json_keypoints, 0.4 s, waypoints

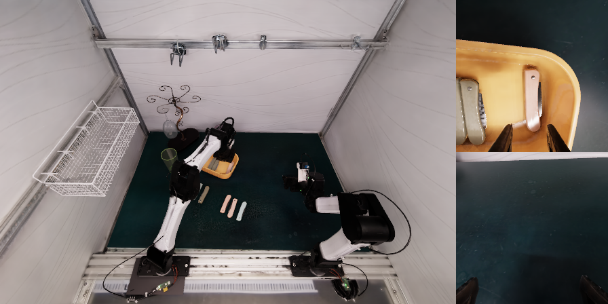R 386 -284 60, 85 17 -50, 14 -99 -10, 94. L 476 53 82, 19 -21 -96, -34 -93 13, 34. Camera -121 56 872, 64 -1 -77, 0 -100 1
{"right": {"points": [284.2, -304.1, 119.0, 378.6, -227.4, 65.4, 394.2, -340.1, 53.7]}, "left": {"points": [453.8, 77.4, 197.0, 466.7, 27.3, 85.3, 485.3, 78.0, 78.0]}}

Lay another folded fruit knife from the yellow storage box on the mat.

{"right": {"points": [284.2, -304.0, 119.1, 378.7, -227.3, 65.6, 394.3, -340.0, 53.9]}, "left": {"points": [457.3, 73.6, 159.8, 464.7, 23.4, 47.7, 483.4, 73.8, 39.6]}}
